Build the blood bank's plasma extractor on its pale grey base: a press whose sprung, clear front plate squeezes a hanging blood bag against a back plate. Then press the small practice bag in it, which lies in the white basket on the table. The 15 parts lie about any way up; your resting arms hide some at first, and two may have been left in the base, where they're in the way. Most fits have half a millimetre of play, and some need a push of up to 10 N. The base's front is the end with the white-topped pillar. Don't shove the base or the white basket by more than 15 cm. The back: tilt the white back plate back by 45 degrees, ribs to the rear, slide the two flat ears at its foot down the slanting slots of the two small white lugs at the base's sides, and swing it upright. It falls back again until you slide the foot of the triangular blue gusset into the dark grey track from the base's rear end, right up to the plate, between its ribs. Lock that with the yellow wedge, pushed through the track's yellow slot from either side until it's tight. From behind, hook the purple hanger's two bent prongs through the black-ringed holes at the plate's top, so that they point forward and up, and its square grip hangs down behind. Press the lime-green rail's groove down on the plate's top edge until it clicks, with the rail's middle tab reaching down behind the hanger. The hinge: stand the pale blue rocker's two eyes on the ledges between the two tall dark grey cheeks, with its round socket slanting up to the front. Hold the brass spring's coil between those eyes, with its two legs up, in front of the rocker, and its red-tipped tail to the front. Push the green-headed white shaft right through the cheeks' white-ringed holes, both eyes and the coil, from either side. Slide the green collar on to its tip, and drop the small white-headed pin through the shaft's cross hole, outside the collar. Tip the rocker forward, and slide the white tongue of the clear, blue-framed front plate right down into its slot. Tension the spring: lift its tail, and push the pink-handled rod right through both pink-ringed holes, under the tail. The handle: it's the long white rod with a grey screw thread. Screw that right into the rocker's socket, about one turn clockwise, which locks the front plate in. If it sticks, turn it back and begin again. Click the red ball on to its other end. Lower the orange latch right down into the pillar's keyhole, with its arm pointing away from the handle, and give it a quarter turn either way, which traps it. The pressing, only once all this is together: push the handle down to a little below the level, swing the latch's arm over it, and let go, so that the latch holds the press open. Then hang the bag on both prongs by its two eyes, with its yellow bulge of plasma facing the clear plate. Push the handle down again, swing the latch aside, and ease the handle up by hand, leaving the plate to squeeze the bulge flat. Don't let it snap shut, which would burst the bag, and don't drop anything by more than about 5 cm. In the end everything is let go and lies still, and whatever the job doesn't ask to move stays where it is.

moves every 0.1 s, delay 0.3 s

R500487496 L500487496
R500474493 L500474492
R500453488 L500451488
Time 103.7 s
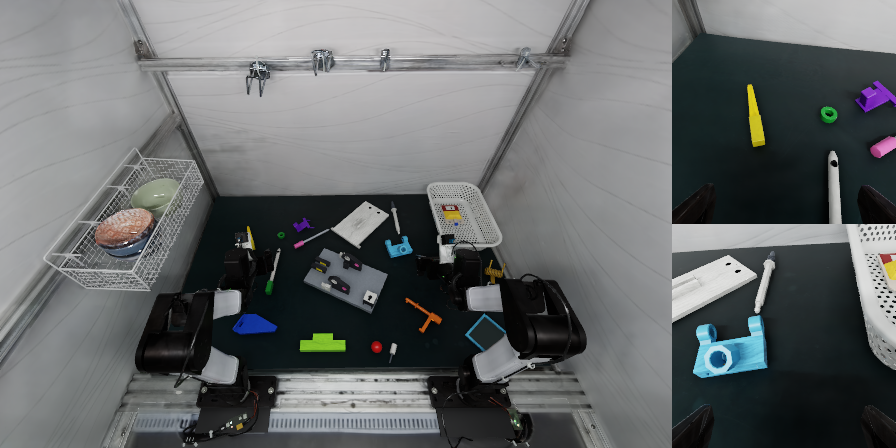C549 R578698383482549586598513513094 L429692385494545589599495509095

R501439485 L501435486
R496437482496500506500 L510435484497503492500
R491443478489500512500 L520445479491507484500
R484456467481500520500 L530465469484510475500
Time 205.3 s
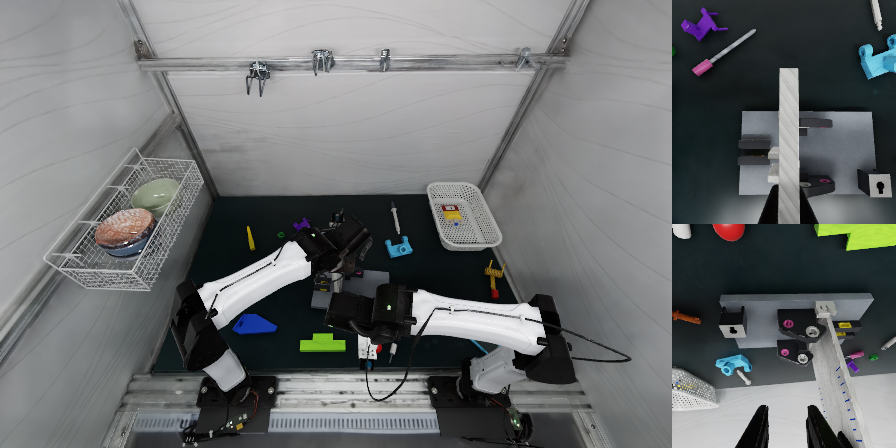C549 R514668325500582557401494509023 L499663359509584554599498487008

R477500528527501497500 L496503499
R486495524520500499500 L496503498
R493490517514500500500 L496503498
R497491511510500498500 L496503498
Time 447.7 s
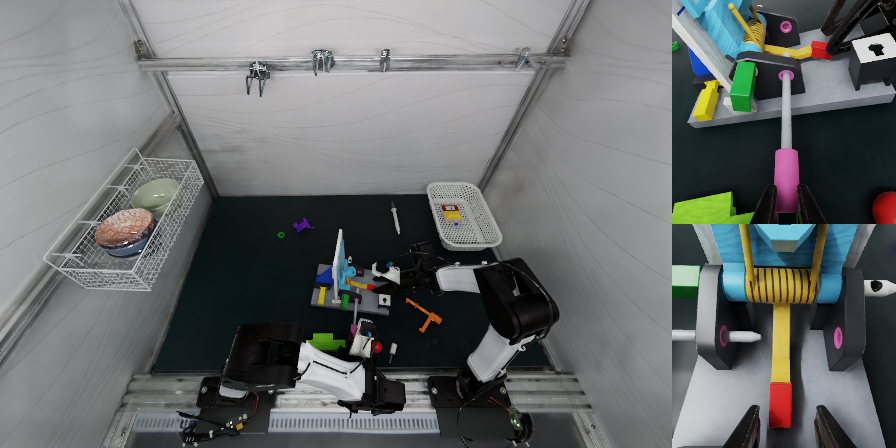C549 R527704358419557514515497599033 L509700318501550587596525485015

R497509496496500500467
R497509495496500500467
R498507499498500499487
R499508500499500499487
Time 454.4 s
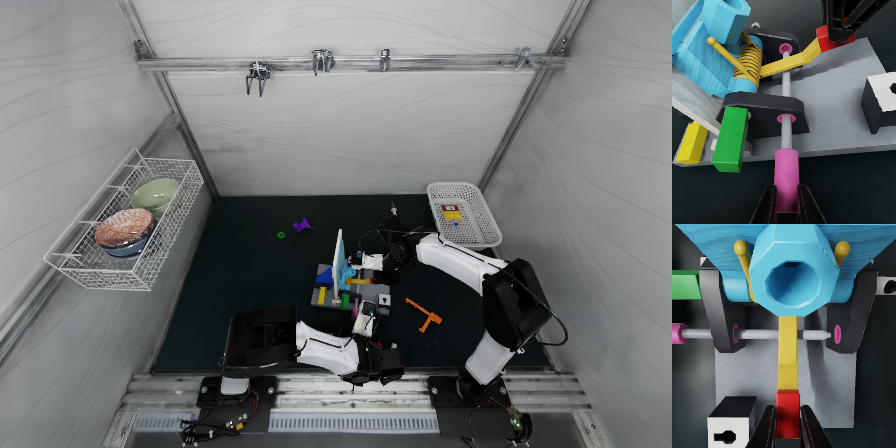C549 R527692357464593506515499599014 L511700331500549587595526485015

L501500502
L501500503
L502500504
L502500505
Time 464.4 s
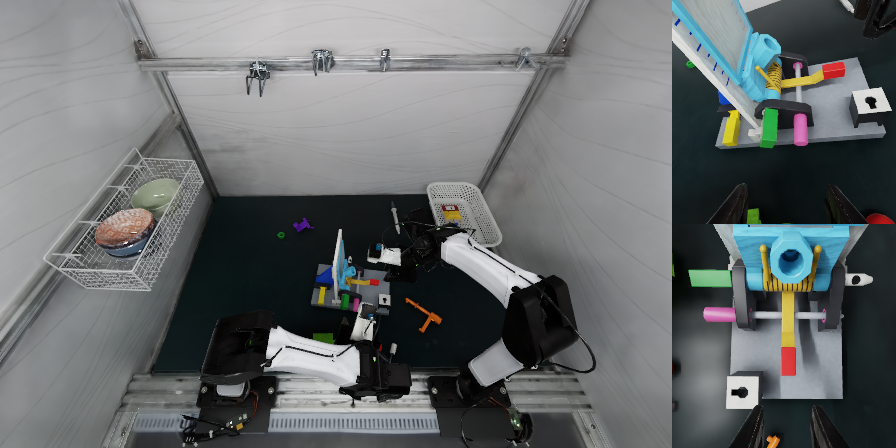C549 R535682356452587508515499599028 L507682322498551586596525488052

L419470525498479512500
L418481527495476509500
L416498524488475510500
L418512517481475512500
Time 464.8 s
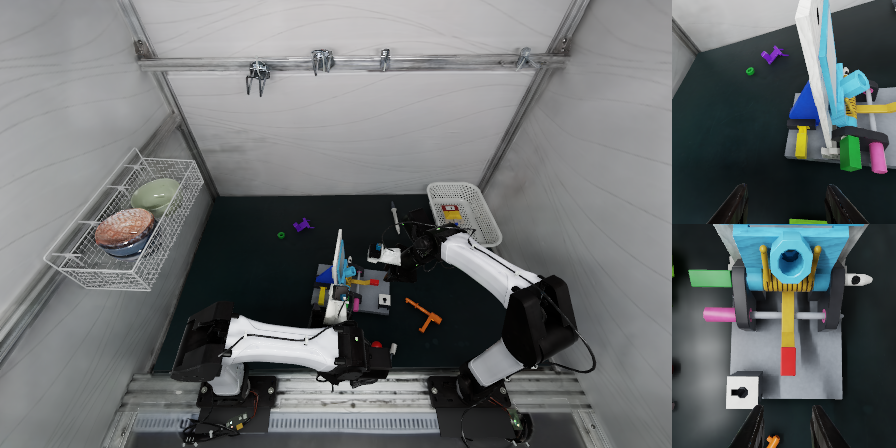C549 R535682356452587508515499599028 L487667328480548586595530505052

L432534515472478507500
L448550516467481499500
L470562525467489488500
L489567534469497479500
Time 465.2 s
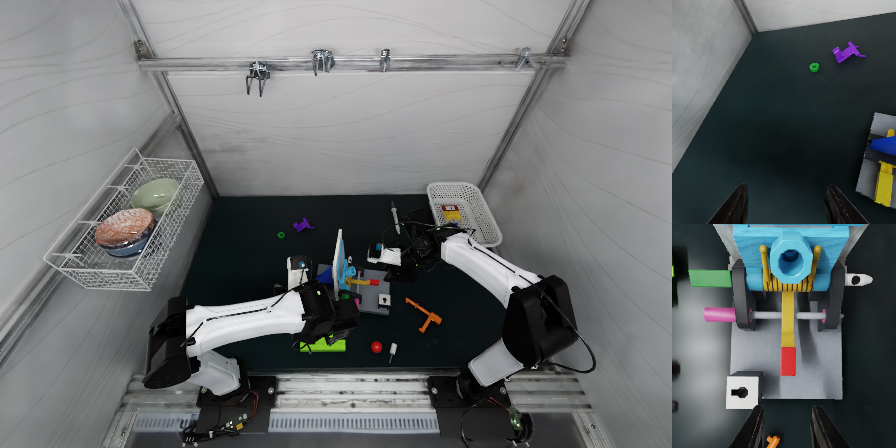C549 R535682356452587508515499599028 L462662339455552572589534531052

L505563548477508473500
L514558560484516469500
L517551571492525471500
L517543578499530473500
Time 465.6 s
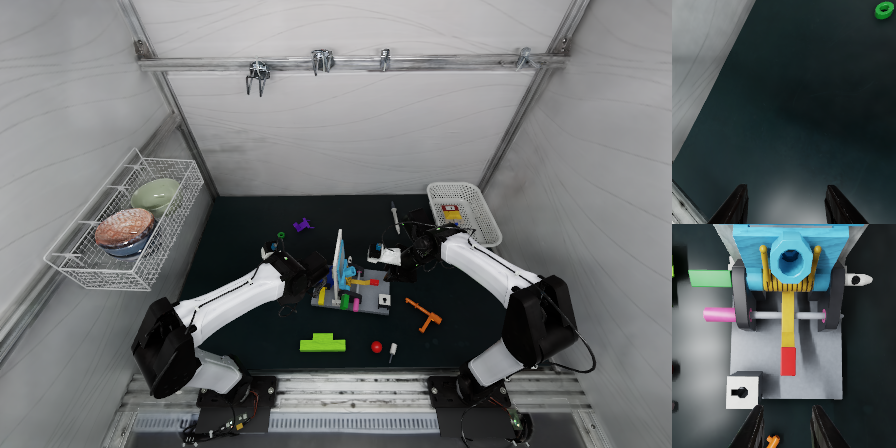C549 R535682356452587508515499599028 L446676348448573544584535541052

L513532583507535477500
L510523586514537480500
L504517585519539486500
L501512584523539490500
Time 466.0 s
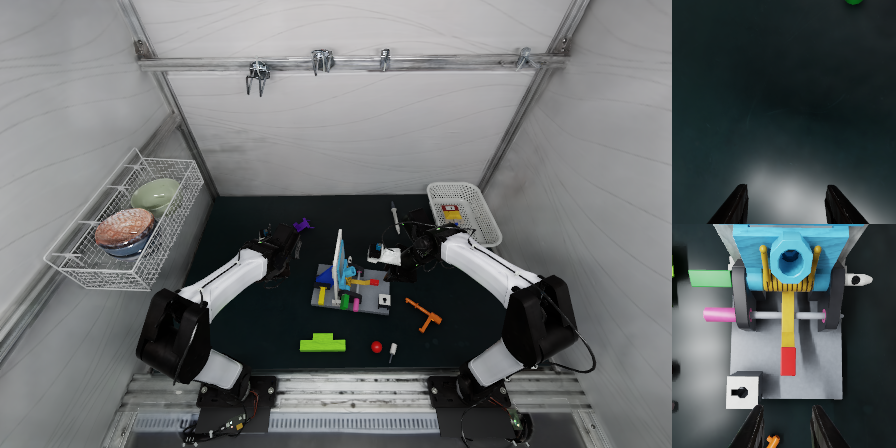C549 R535682356452587508515499599028 L444689367473587541595516528052

L502511575523535494500
L504509567522531497500
L509505554519524498500
L511502545516518498500
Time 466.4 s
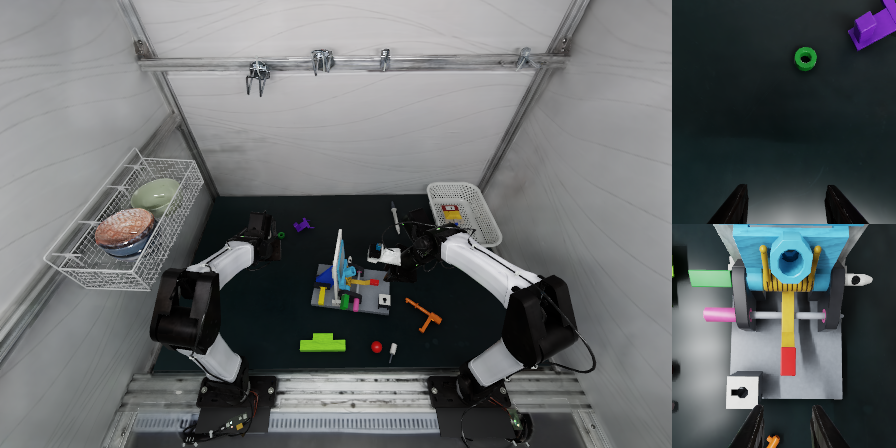C549 R535682356452587508515499599028 L441695387495585553600502506052

L511498532512513498500
L509498522509509498500
L507499515507507497500
L505501512505506497500
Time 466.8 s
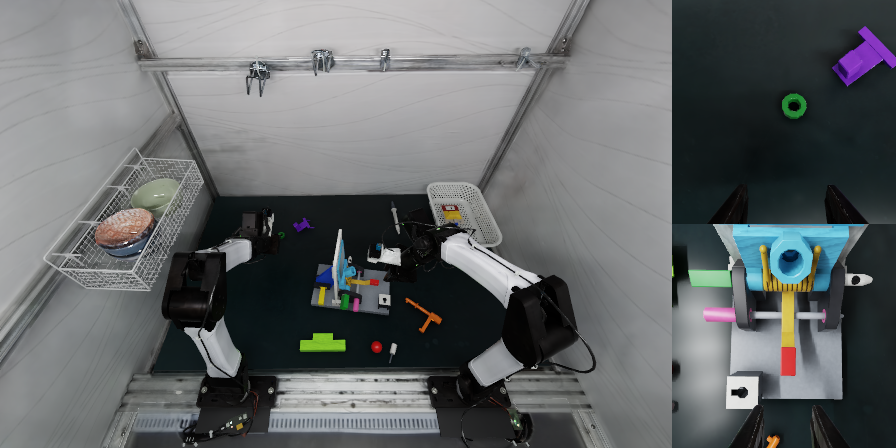C549 R535682356452587508515499599028 L440700402509577563599501485052

L505502510504505497500
L504503509503504497500
L504502508503503498500
L503500506503503498500
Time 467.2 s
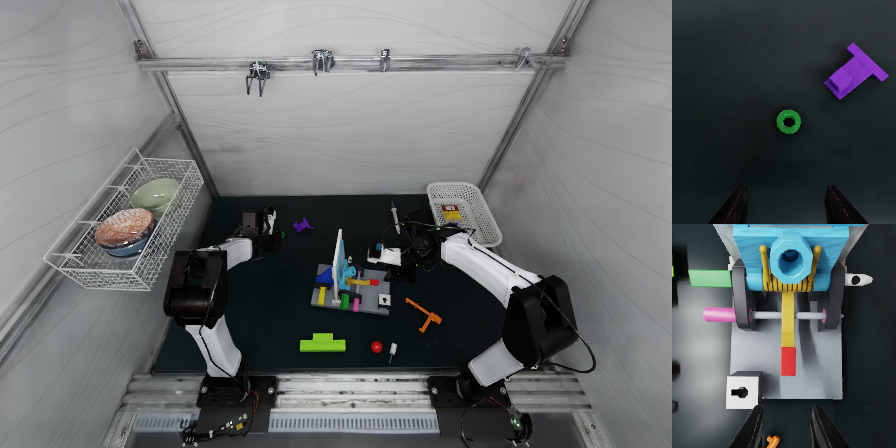C549 R535682356452587508515499599028 L441698404511574566598501482052

L502498504
L500498502
hold
L500502499
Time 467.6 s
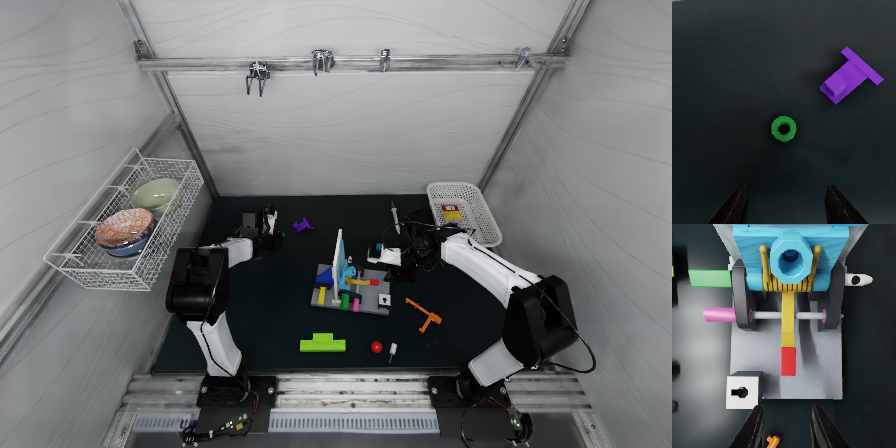C549 R535682356452587508515499599028 L442700406515573567598500479052

L500502499
L500502499
L500502499
L500501499
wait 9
L501510510
L501517518
L502519523
L502515521
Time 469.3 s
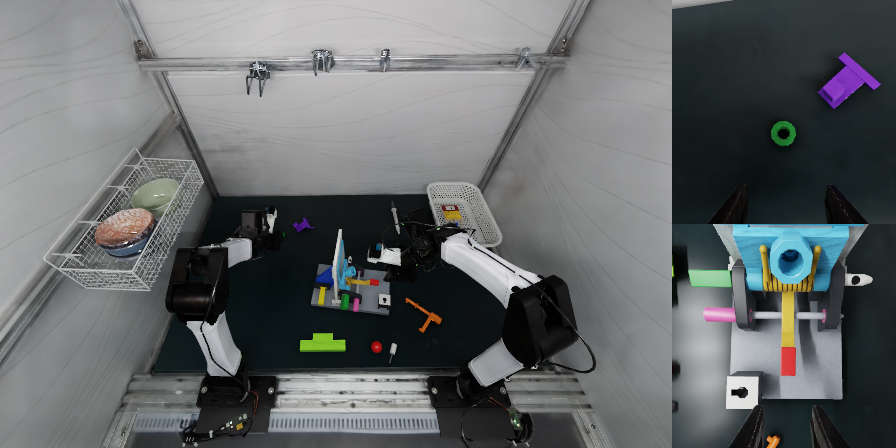C549 R535682356452587508515499599028 L442699407516572568597499478052

L503507520503499500500
L503503519504499500500
L502501515504499500500
L503502512503500500500
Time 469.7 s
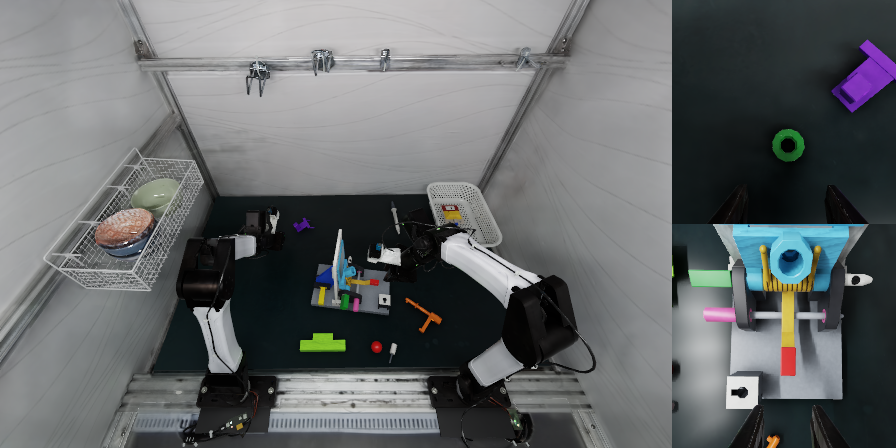C549 R535682356452587508515499599028 L442707412515574565598499478052

L504501511503500499500
L504501512503500499500
L505502511503500499500
L505502511
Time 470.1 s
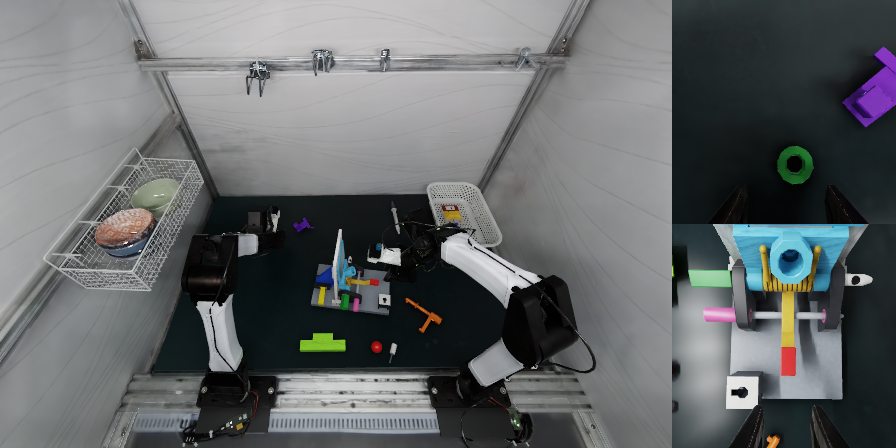C549 R535682356452587508515499599028 L442710416514574566598500479052

L504501509
L504498507
L503497505
L503496505
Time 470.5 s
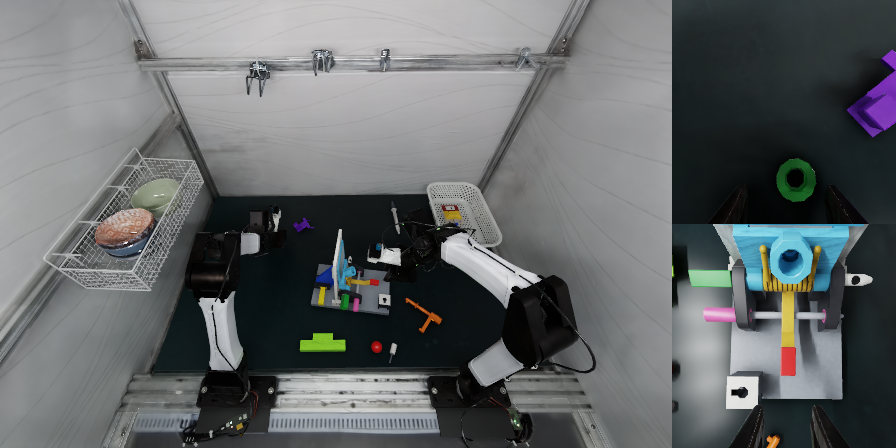C549 R535682356452587508515499599028 L442712418515574566598499479052

L503496505
L503496505
L502497504
L502498502
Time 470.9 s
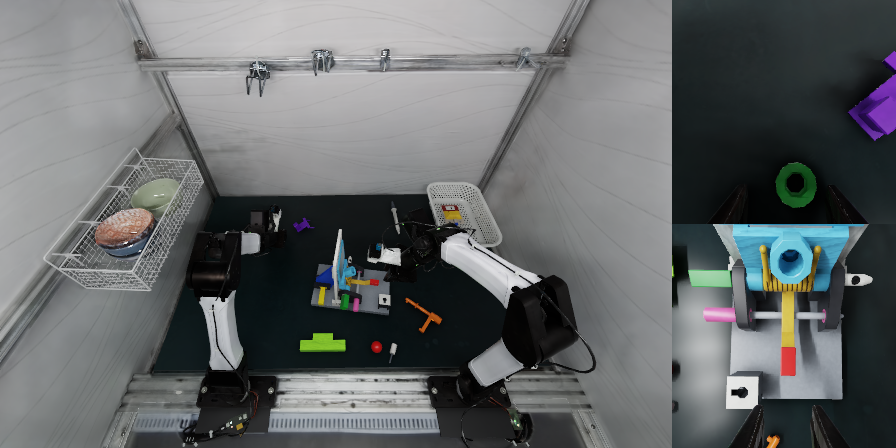C549 R535682356452587508515499599028 L442712418515573567598499479052

hold
hold
hold
hold
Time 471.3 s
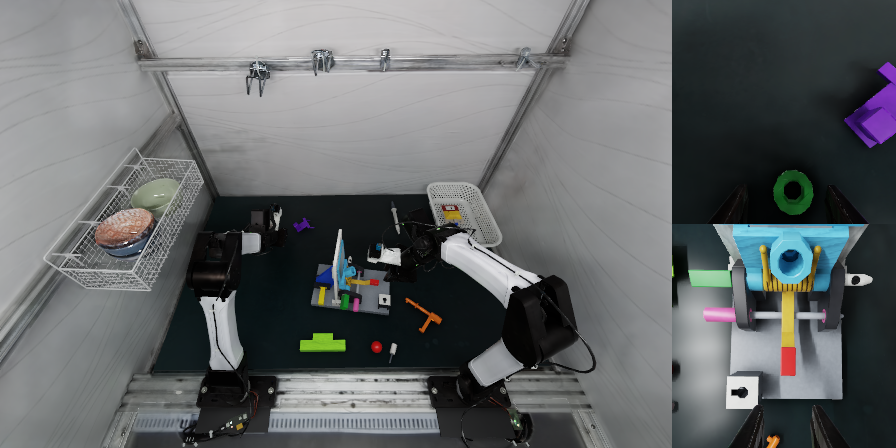C549 R535682356452587508515499599028 L443711419515572568598499479052

hold
L501501500
L503501500
L503501500
L503500501
L501500501
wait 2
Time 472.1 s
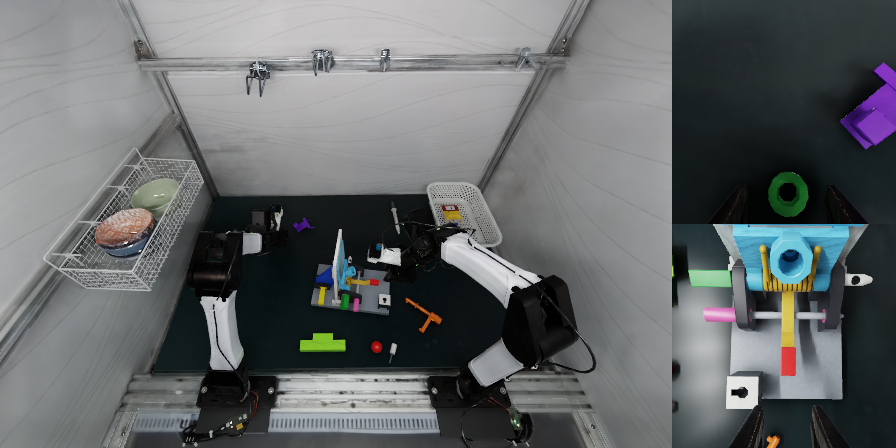C549 R535682356452587508515499599028 L444711419515572568598499479052

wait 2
L500500500500500500460
L500501499499500500460
L500501499499500500468
L500503497498500500487
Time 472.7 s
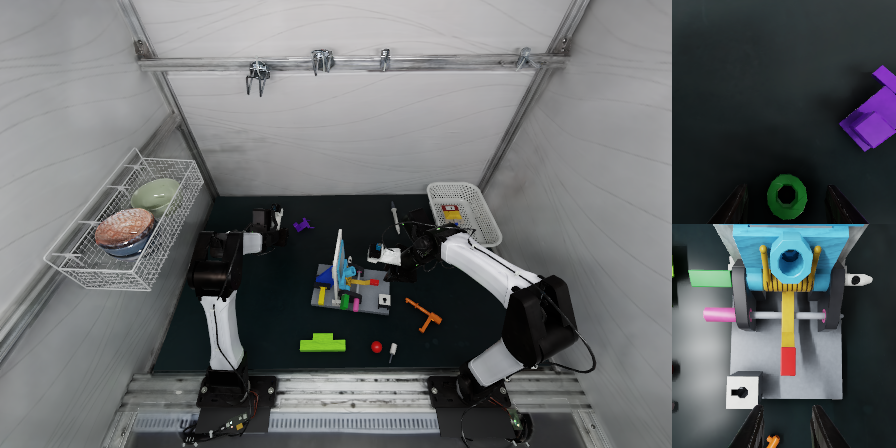C549 R535682356452587508515499599028 L444711420515572568598499479052

L500503497
L500503497
L500502498
hold
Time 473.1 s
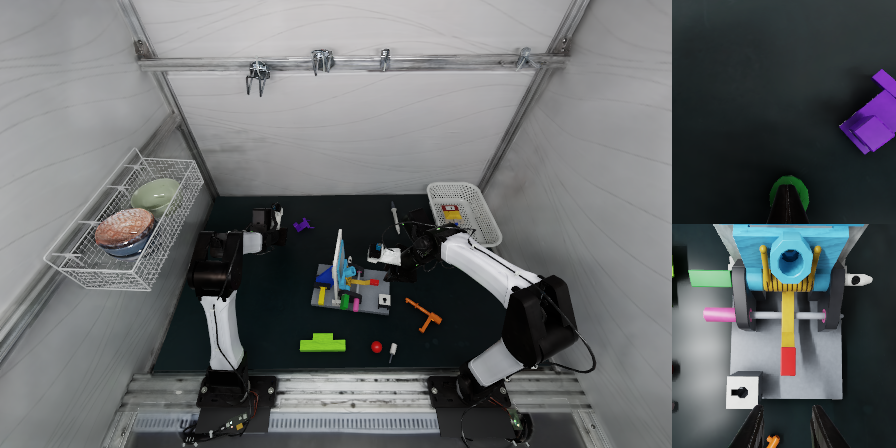C549 R535682356452587508515499599028 L444710420515571568598499479000

hold
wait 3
L500501499500500500540
L500501499500500500540
L500502498499500500537
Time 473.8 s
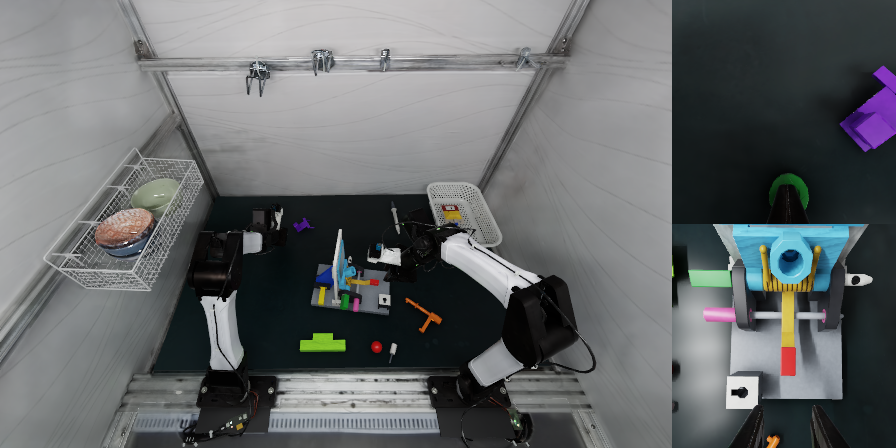C549 R535682356452587508515499599028 L444711420515572568598499479000

L500502499500500500513
L500501499500500500506
hold
hold
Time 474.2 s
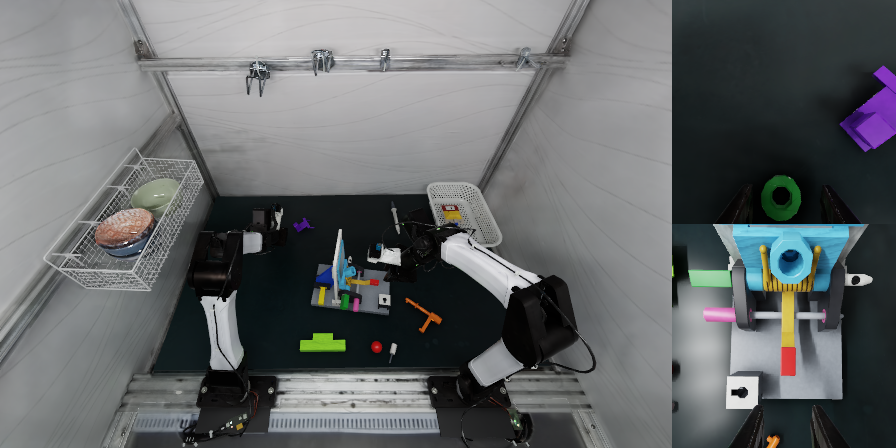C549 R535682356452587508515499599028 L444711420515572568598499479049

hold
L497488487
L495476475
L493460467
L493443468504501500500
L495452482505501500500
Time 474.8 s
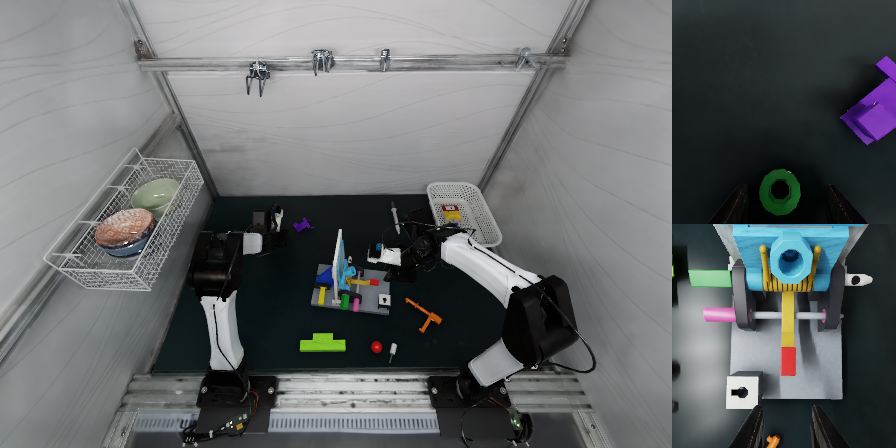C549 R535682356452587508515499599028 L444712417515574566598499479052

L495470491503501500500
L496489495
L496496495
L497494497
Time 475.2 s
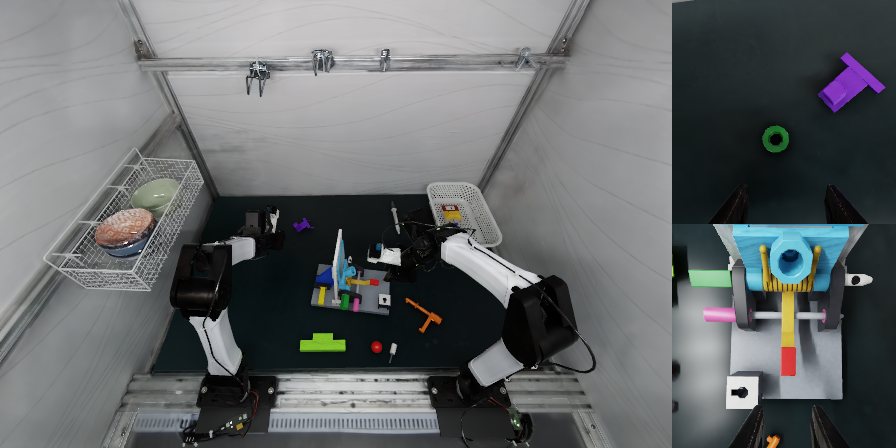C549 R535682356452587508515499599028 L443700409515572568598499479052

L497493498
L497492499
L499491500
L500491501
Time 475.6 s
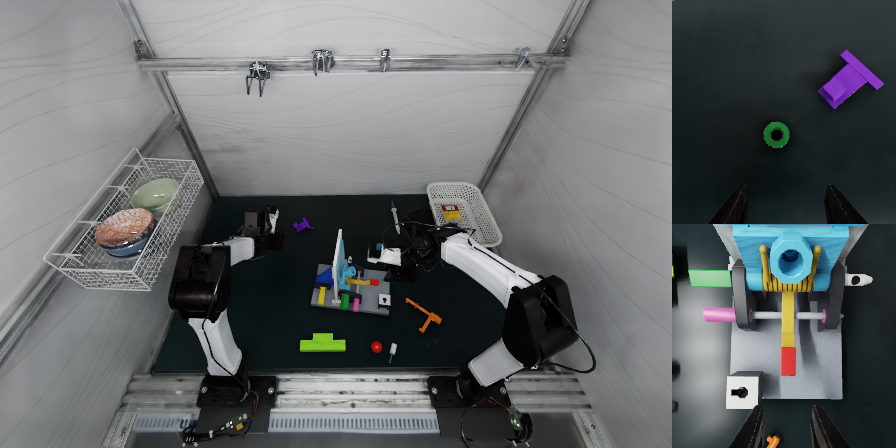C549 R535682356452587508515499599028 L443701408515573567598499479052

L500493501
L500497501
hold
hold
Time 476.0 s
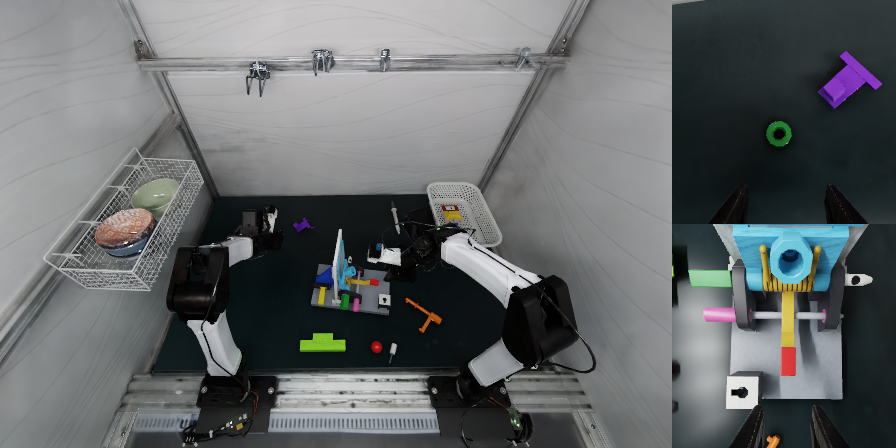C549 R535682356452587508515499599028 L442699407515573567598499478052

hold
L499511511
L498521518
L497527524
L497524522
L499518522
L501511522504500500500
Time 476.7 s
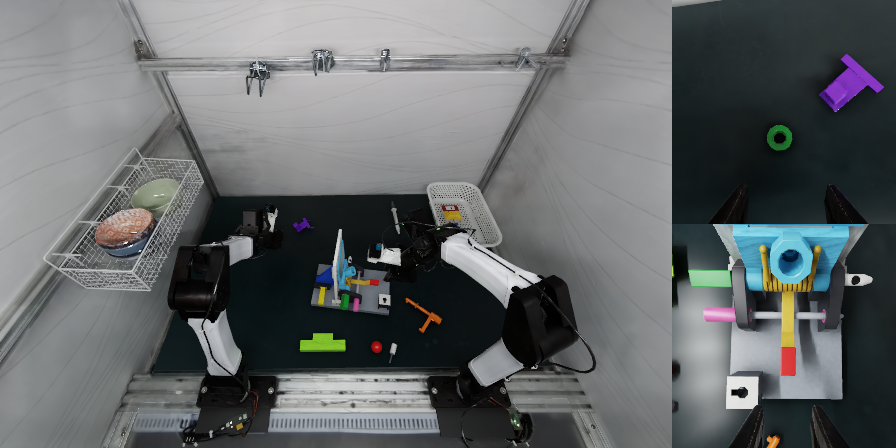C549 R535682356452587508515499599028 L442700408516572567598499478052

L503511523504500500500
L503512518
L503512516
L504511515
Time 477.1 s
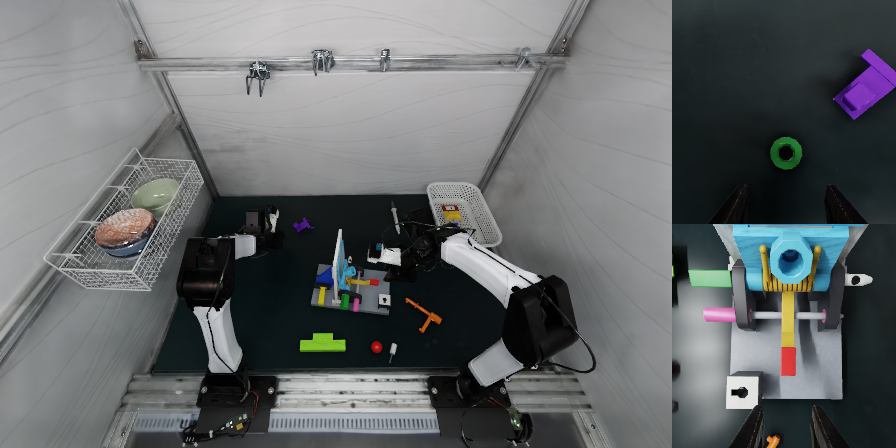C549 R535682356452587508515499599028 L442706413515573566598499479052

L504511515
L504512514
L504512514
L504511512
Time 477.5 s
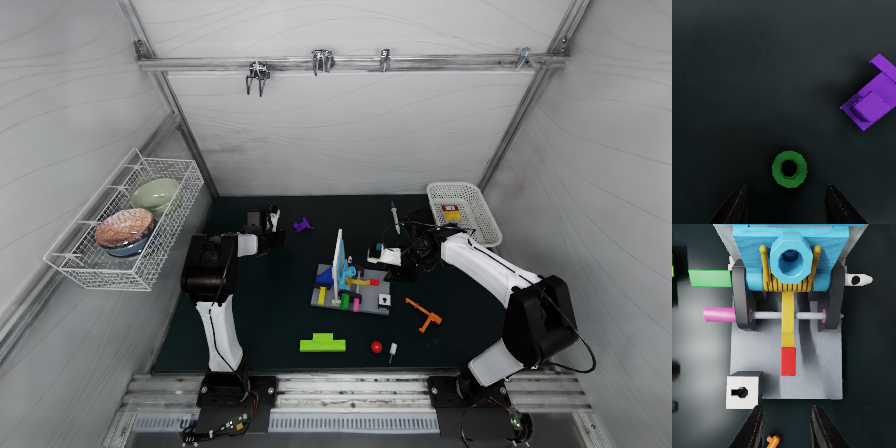C549 R535682356452587508515499599028 L442709416515572567598499479052

L504509510
L503508508
L503507508
L503507508
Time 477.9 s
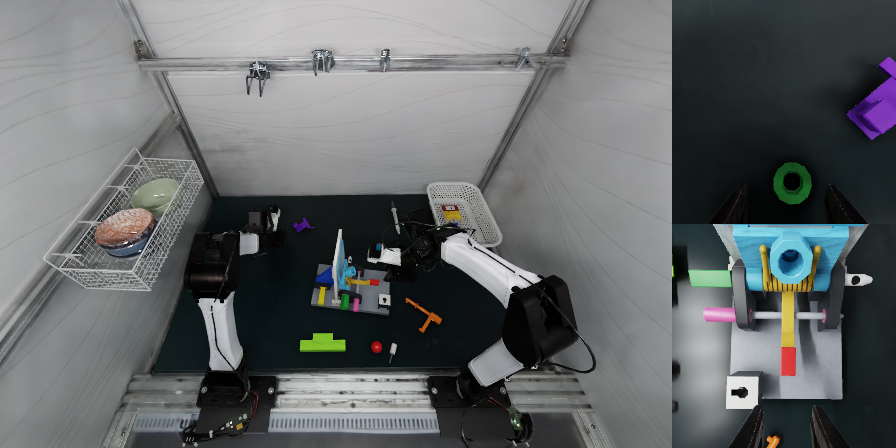C549 R535682356452587508515499599028 L442710418515572568598499479052

L503507508
L502507505
L501504503
L501501502
hold
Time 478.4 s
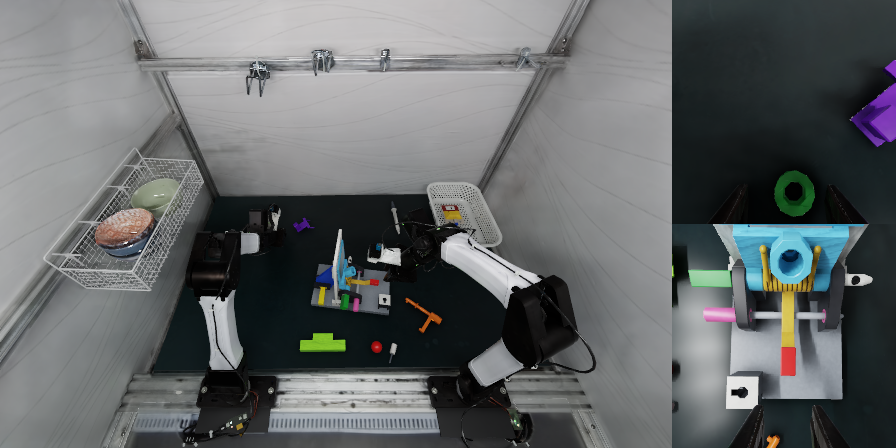C549 R535682356452587508515499599028 L442712420515572568598499479052

hold
hold
hold
hold
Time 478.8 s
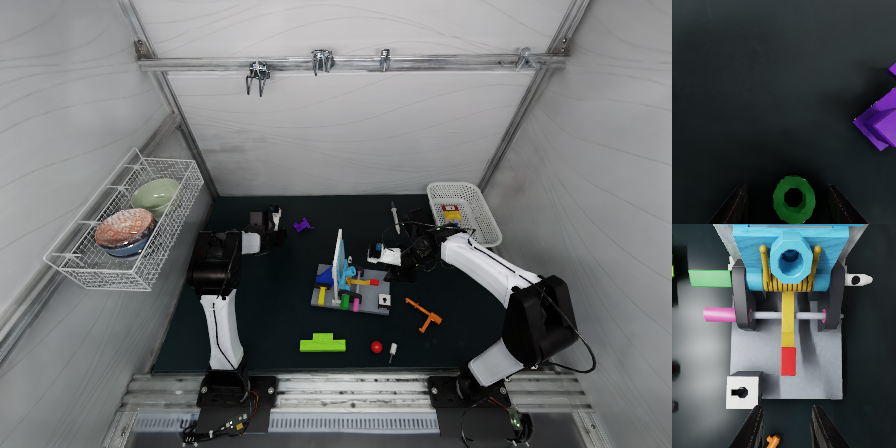C549 R535682356452587508515499599028 L442712420515572568598500479052

hold
hold
L500501499
L500502499
L500503499
L500502499
L500502499
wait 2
L500503499
L500504499
L500504499
L500503498
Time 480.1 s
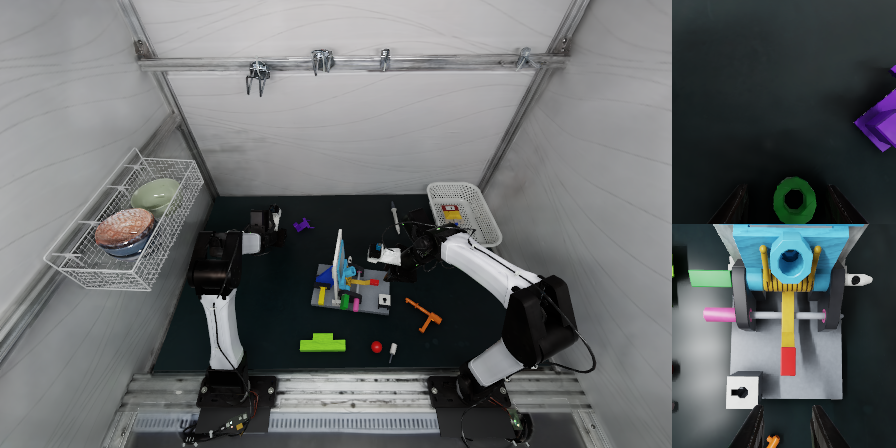C549 R535682356452587508515499599028 L442713420515571568598500479052

L500502499
L500502498
L500502498
L500502498
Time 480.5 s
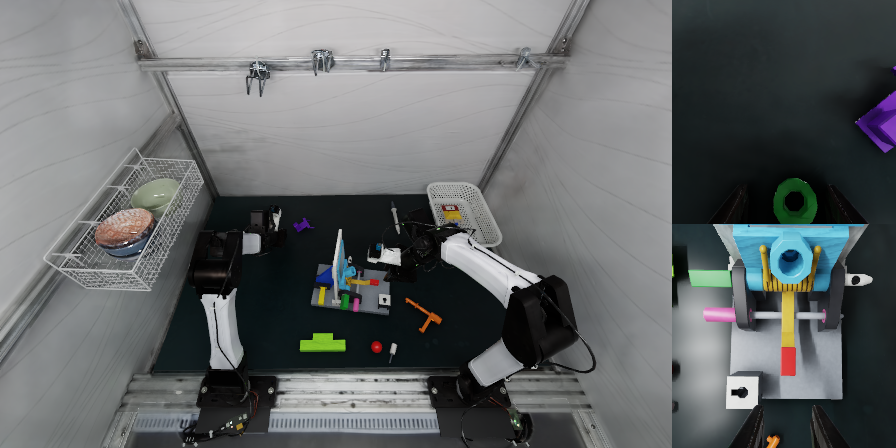C549 R535682356452587508515499599028 L442713420515571569598500479052

L500502498
L500502498
L500502498
L500502498
L500502498
L500501499
L500502498
L500502498
L500501498
L500501498
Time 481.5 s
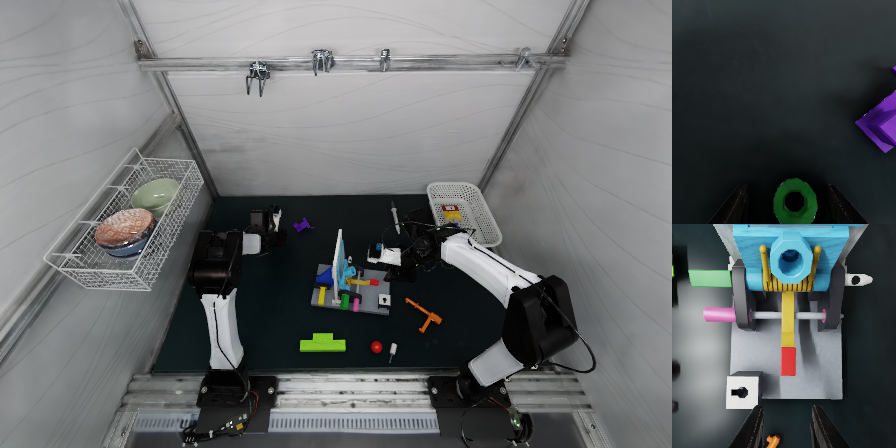C549 R535682356452587508515499599028 L442713421515571569598500479052

L500502498
L500502498
L500501499
L500501499
L500501499
hold
L500501499
L500501499
L500501499
L500503499
L500504499
L500504499
L500504499
L500504499
L500504499
L500503499
L500503499
L500504499
L500504499
L500503499
L500503499
L500503499
L502502497
L503502496
L504502495
L504503494
L504503494
L504503494
L504503494
L504503494
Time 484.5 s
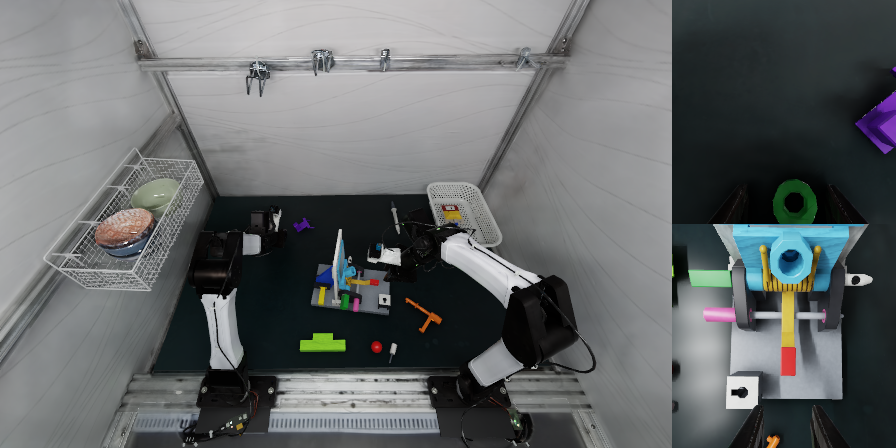C549 R535682356452587508515499599028 L442713421515570570598500479052

L504503494
L504503494
L504503494
L504503494
L504503494497501500460
L504503494497501500460
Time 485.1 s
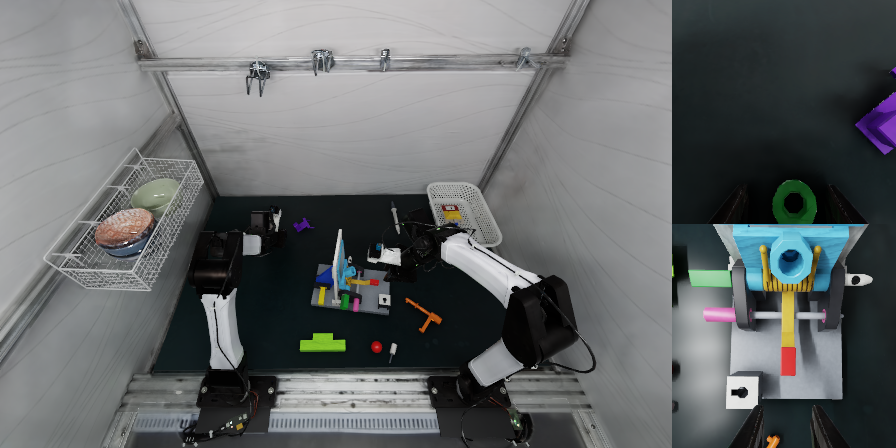C549 R535682356452587508515499599028 L442713421515570570598500480052

L503503494497501500468
L503502494498501500476
L503502494498501500476
L503503494498501500476
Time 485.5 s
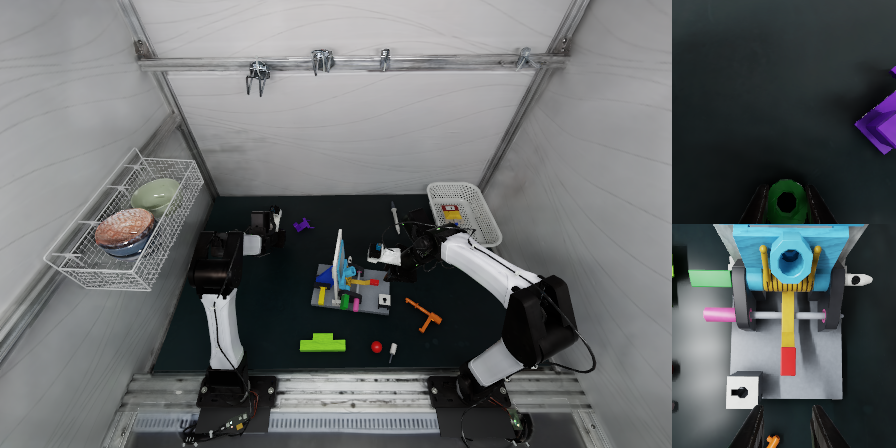C549 R535682356452587508515499599028 L442713421514570570598500480025

L503502494
L503503494
L503503494497501500490
L503503494497501500490
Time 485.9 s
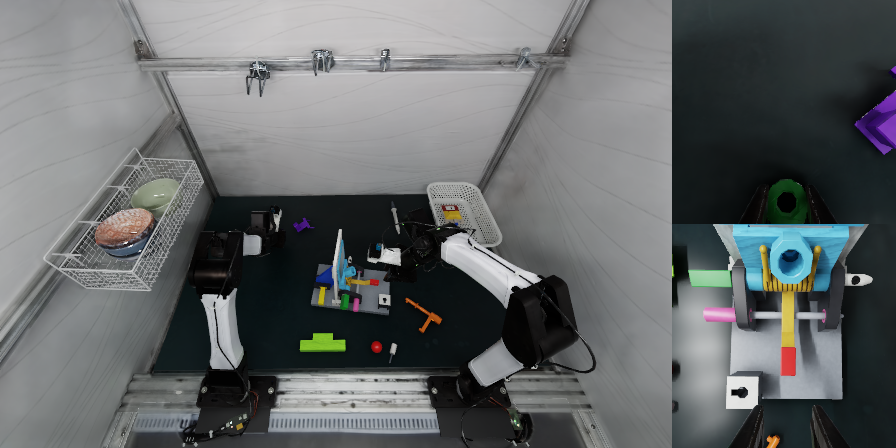C549 R535682356452587508515499599028 L442713421514570570598500480025

L503503494497501500490
L503502495
L503502495
L503502495
L503502495
L503502495
L503493495
L503485495
L511466498
L518447504499502500490
L535438513502504500490
L548428525508504500490
L559431530512505499490
L564440528513504499490
